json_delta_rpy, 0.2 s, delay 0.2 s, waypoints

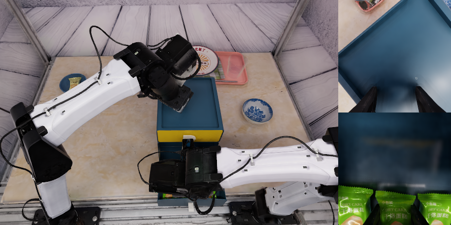R 71 -72 109, 27 -1 -96, 1 -100 1, 37. L 286 -44 234, 36 -28 -89, -62 -78 -1, 53. Camera -117 -8 747, 57 -2 -82, -3 -100 0

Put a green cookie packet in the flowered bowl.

{"right": {"position": {"x": 0.1, "y": 1.7, "z": 83.2}, "rotation": {"roll": 0.1, "pitch": -0.4, "yaw": 0.2}, "grip": 0.39}, "left": {"position": {"x": -2.1, "y": 1.8, "z": -9.5}, "rotation": {"roll": 1.3, "pitch": 2.0, "yaw": -0.3}, "grip": 0.61}}
